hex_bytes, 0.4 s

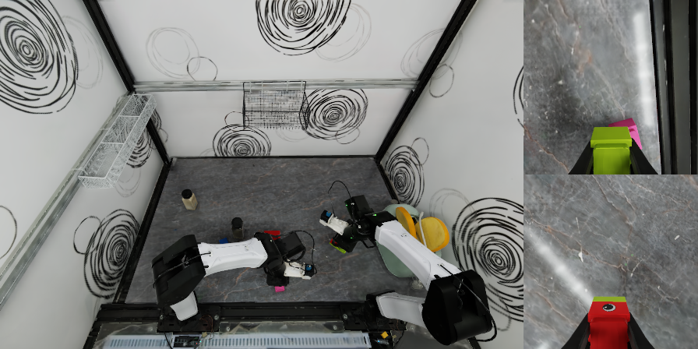R 282 808 360, -24 95 19, 64 1 77, 31. L 75 843 237, 27 96 -8, -13 -5 -99, 30. Camera 894, 0 76 65, 100 0 0

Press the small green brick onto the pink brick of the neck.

800800800800800800FFF7738797DC86F8036A9FFF
